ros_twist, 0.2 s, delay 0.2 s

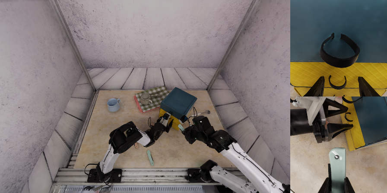R 205 -186 196, 52 30 -79, 60 -79 10, 23. L 341 -117 124, 77 -63 -12, -63 -78 1, 48. Camera -129 57 903, 66 0 -75, 0 -100 0

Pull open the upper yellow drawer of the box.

right_twist: {linear: {x: 0.000, y: 0.000, z: 0.000}, angular: {x: 0.00, y: 0.00, z: 0.00}}
right_gripper: {position: 0.000}
left_twist: {linear: {x: -0.001, y: 0.002, z: 0.003}, angular: {x: 0.01, y: 0.00, z: 0.01}}
left_gripper: {position: 0.049}
